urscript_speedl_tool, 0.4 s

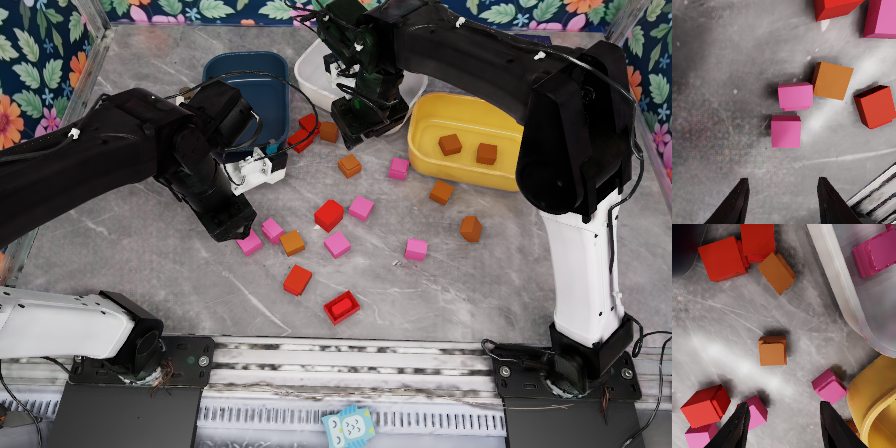R 43 591 487, -9 98 15, 86 0 50, 51. L -156 598 330, 12 99 9, 60 0 -80, 51. Camera 693, 0 88 48, 100 0 0

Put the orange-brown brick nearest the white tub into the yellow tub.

speedl(in_tool([0.002, -0.007, 0.025, 0.01, 0.00, -0.03]), a=5) # right
rq_move(117) # right
speedl(in_tool([-0.006, 0.002, 0.027, 0.00, 0.00, 0.00]), a=5) # left
rq_move(117) # left
